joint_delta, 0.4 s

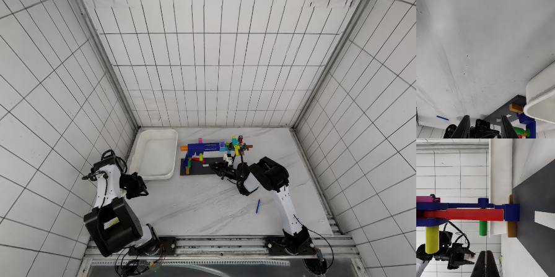R joints 31 138 51 88 -35 93, 376 43 73, 38 92 2, -1 2 -100, 0. L joints 31 79 62 -78 21 -86, 201 352 142, 9 -37 -93, 90 42 -8, 26. Camera -120 61 893, 65 0 -76, 0 -100 0

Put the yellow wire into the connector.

R500500500500500500501 L534495451562285430506
